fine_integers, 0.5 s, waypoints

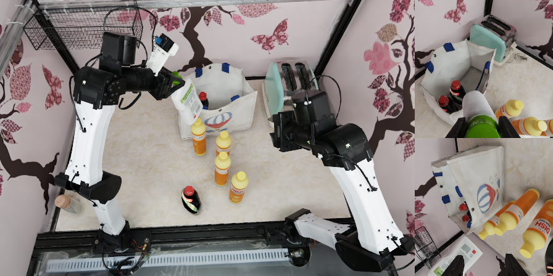R 236 -199 361, 63 29 -72, -75 -4 -66, 41. L 354 65 440, 46 -69 -56, -79 -61 11, 30. Camera -136 -8 962, 50 -1 -87, -4 -100 -2
23630,-19947,36083,-18353,15749,-4070,4126,35371,6519,43993,21909,-9977,10873,3044

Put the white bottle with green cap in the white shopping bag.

23605,-20000,36088,-18345,15729,-4076,4226,43298,933,46800,22574,-6323,14314,0
